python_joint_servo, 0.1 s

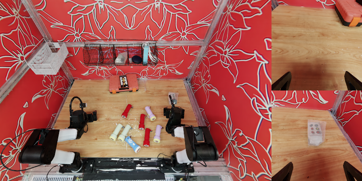R joints 2 84 19 39 18 -4, 361 -340 87, 87 -26 -42, -21 -96 18, 93. L joints -3 82 16 35 -4 -5, 344 297 62, 86 2 -51, 6 -100 6, 93. Camera -127 -66 882, 64 1 -77, 0 -100 -1
right.servo_j([0.043, 1.465, 0.326, 0.676, 0.306, -0.063])
right.gripper.move(0.093)
left.servo_j([-0.047, 1.432, 0.274, 0.618, -0.068, -0.094])
left.gripper.move(0.093)

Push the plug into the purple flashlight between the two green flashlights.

right.servo_j([0.051, 1.452, 0.330, 0.650, 0.305, -0.061])
left.servo_j([-0.075, 1.366, 0.313, 0.485, -0.102, -0.129])
